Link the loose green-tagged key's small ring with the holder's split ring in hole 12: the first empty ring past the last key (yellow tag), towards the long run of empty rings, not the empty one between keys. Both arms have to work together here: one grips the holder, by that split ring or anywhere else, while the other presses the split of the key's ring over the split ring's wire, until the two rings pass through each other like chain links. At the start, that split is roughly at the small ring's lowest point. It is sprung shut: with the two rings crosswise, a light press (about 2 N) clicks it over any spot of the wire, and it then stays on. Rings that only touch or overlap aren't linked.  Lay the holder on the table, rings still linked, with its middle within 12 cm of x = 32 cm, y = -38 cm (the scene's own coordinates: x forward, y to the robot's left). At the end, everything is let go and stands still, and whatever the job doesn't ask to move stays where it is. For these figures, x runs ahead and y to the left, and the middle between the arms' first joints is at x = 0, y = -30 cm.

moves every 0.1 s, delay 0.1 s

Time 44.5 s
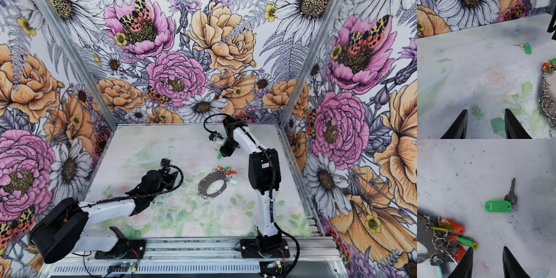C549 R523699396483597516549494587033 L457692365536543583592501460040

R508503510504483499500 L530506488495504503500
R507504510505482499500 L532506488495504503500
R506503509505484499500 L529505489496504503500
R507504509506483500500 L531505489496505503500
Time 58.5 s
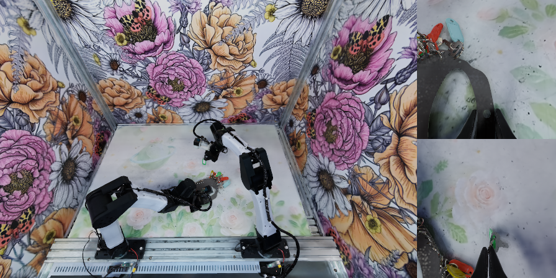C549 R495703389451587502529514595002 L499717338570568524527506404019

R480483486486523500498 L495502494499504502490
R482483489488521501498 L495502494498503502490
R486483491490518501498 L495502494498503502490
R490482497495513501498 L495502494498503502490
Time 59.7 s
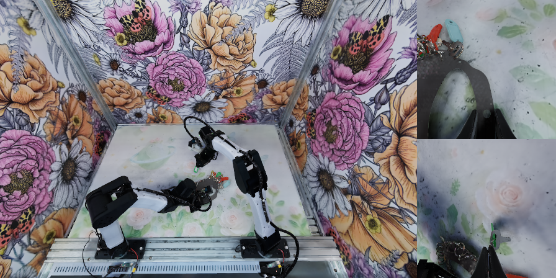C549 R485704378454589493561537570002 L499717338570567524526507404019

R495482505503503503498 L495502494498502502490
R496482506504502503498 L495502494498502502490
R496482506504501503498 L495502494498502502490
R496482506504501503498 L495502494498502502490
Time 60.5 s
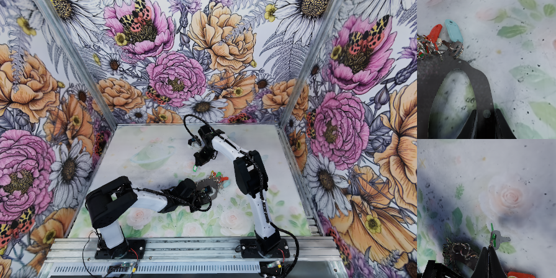C549 R484701379453588495563537568002 L499717338570567524526507404019

L495502494498502502490
R500504499 L495501494498502502490
R500504498 L495502494498502502490
R500504498 L495502494498502502490
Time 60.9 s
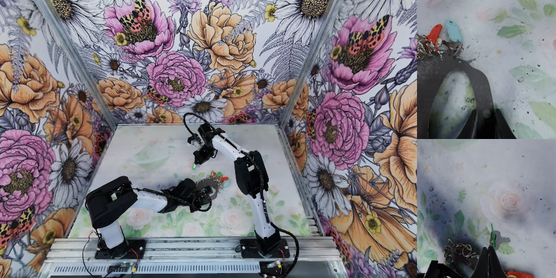C549 R484698380452588497562536569002 L499717338570567524526507404019

R500504498 L495502494498502502490
R500504499 L495502494498502502490
R500504499 L495502494498502502490
R500504499 L495502494498502502490
R500504499 L495502494498502502490
R500504499 L495502494498502502490
R500503500 L495502494498502502490
R500503500 L495502494498502502490
R500503500 L495502494498502502490
R500503500 L495502494498502502490
R500503500 L495501494498502502490
R501512497496499498498 L496502495498502502490
R502520494491498495498 L496502495
R506523488487497492498 L496502496
R510521482484497490498 L497502497499501501490
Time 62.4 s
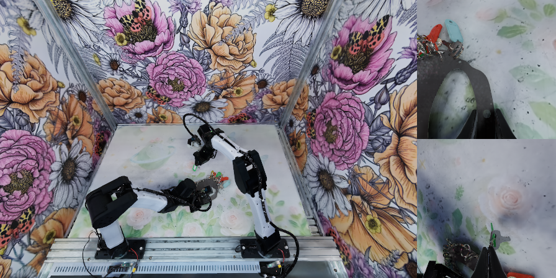C549 R484702379454589493563538568002 L499717338570567524526507404019

R516514475483498489498 L497502497
R519511472483499488498 L497503498
R518511474486499489498 L496503497
R517511477489499491498 L497504498
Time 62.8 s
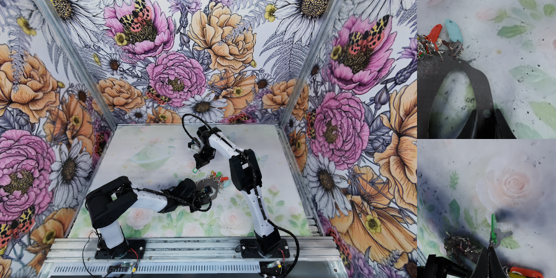C549 R485704376460590483565541564002 L499717338570567524526507404019

R515509481492499492498 L497504498
R516511480492500492498 L497504498
R516511482492500492498 L497504498
R516511481493499493498 L497504499
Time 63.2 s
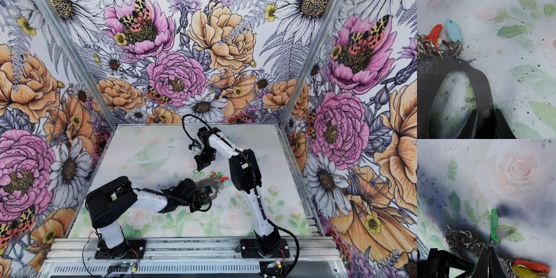C549 R487705373463590477566543561002 L499717338570567524526507404019

R517511481494499493498 L498504499499500501490
R517512482495499494498 L498504499
R515511485497499495498 L498504500
R512504491 L498504501
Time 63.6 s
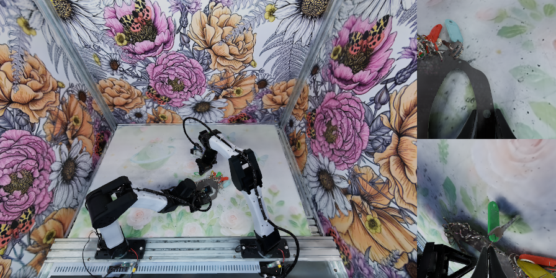C549 R490708368467590471568544558002 L499717338570567524526507404019

R508498496 L498505500
R506493499504499500498 L499504501
R505490500504499500498 L498504501
R505489500504499500498 L498504501
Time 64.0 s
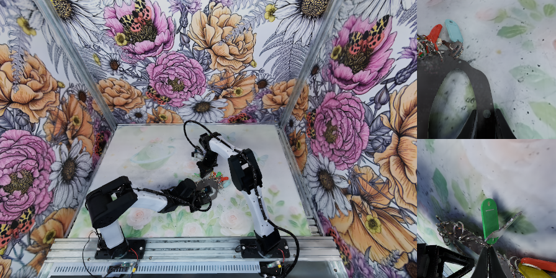C549 R492711366468589469569545557002 L499717338570567524526507404019

R505489499504499500498 L498504500
R505489499503499500498 L498504500
R504490500503499500498 L498504501
R503495500 L498504501
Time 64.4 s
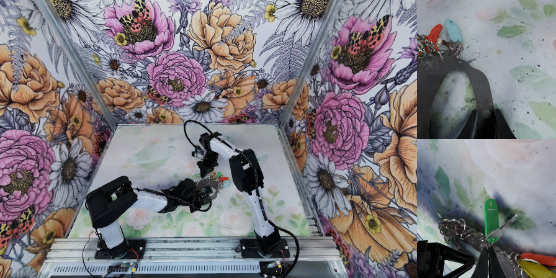C549 R492709366468590471568544559002 L499717338570567524526507404019

R502500499 L498504501
R502502498 L498505501
R501502499 L498504500
R501502499 L498504500
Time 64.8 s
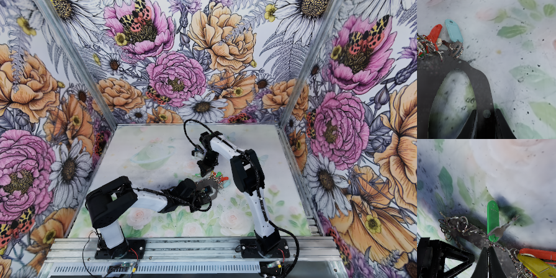C549 R492708366468590472568543560002 L499717338570567524526507404019

R501502499 L498504500
R500501498 L498504500
R500501499 L498504501
L498504500
L498504500
R502500499 L498504501
R503500498 L498504501
R504500497 L498504501
R505499497 L498504500
R504497500 L498504501
R502495502 L498505500
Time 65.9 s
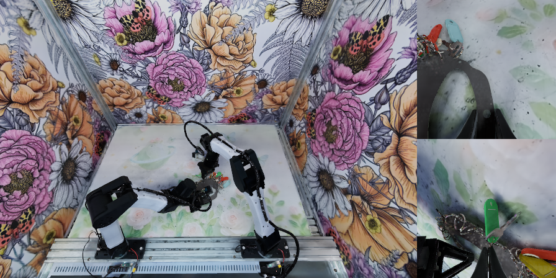C549 R493709364469590470568543559002 L499717338570567524526507404019

R502496503 L498504500
R502496502 L498504501
R502496502 L498504500
R501496503 L498504500
R501497503 L498504500
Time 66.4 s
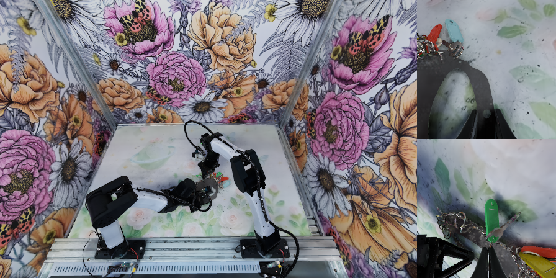C549 R494709364469590470568543560002 L499717338570567524526507404019

R500498502 L498504500
R499498502 L498504500
R499499501 L498504500
L498504500
L498504500
L498504500
L498504500
R500501501 L498504500
L498504500
R500502500 L498504501
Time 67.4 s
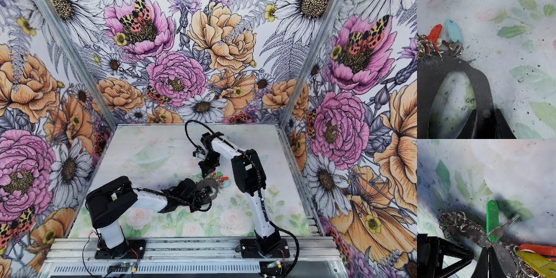C549 R494708365468590471568543560002 L499717338570567524526507404019

R500503500 L498504500
R501504500 L498504500
R501505499 L498504500
R502506498 L498504501
R502506498 L498504500
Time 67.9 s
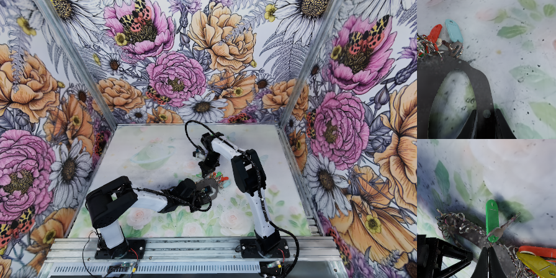C549 R494709365468590472568543560002 L499717338570567524526507404019

R501505499 L498504500
R502505498 L498504500
R502506498 L498504500
R503507497 L498504500
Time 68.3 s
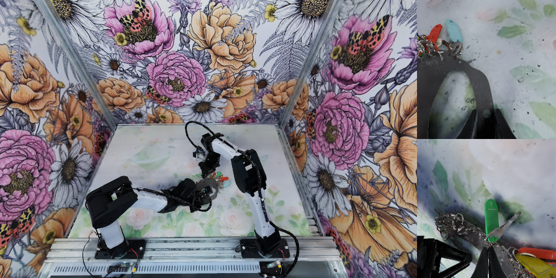C549 R494709365468591472567542560002 L499717338570567524526507404019

R502507497 L498504500
R502507497 L498504500
R502507498 L498504500
R502507497 L498504500
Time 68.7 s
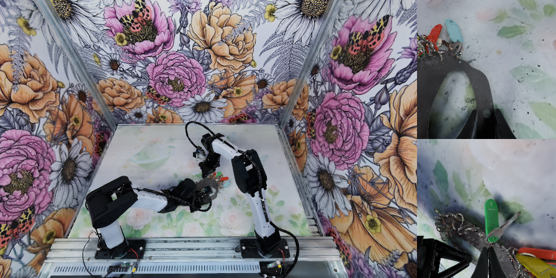C549 R494709365468591473567542561002 L499717338570567524526507404019

R502507498 L498505500
R502507497 L498504500
R502506498 L498504500
R502505498 L498504500
R501503499 L498504500
R501503499 L498504500
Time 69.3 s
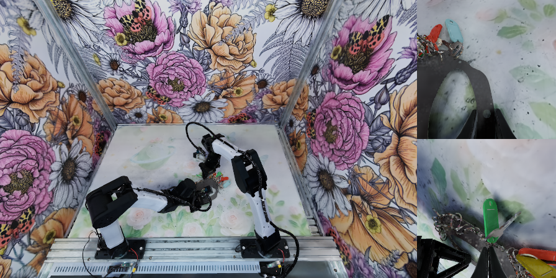C549 R494710364468590472567543560002 L499717338570567524526507404019

R501503499 L498504500
R501503499 L498504500
R501503499 L498504500
R501503499 L498504500
R501503499 L498504500
R501503499 L498504500
R501502499 L498504500
L498504500
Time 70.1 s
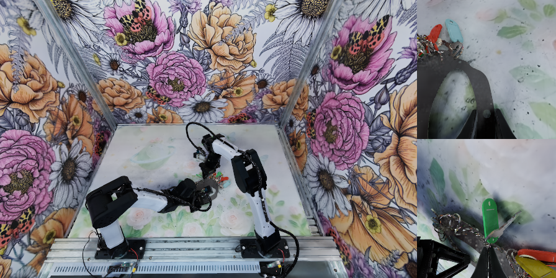C549 R495711364468590472568543560002 L499717338570567524526507404019

L498504500
L498504500
R500499500 L498504500
R499497502 L498504500
R498495503 L498504500
R497494504 L498504500
R496492505 L498504500
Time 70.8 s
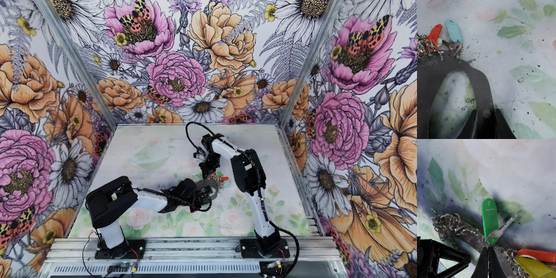C549 R495711364468590470568543559002 L499717338570567524526507404019

R495490506 L498504500
R495488506 L498504500
R494487506 L498504500
R493486506 L498504501
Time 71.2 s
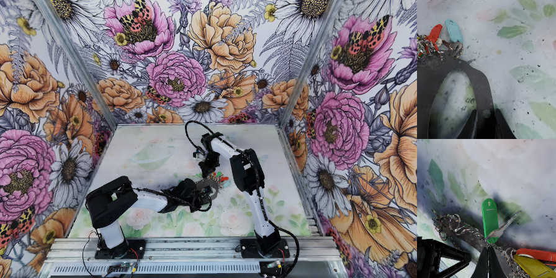C549 R494710365470590469569543559002 L499717338570567524526507404019

R493486507503500502499 L498504500
R494490505503500502499 L498504500
R496493503 L498504500
R497495502 L498504500
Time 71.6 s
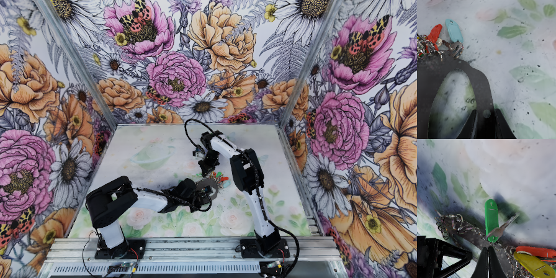C549 R494709366470590470569543559002 L499717338570567524526507404019

R497497501 L498504500
R497497501 L498505500
R496496501503500502499 L498504500
R495494504503500503499 L498504500
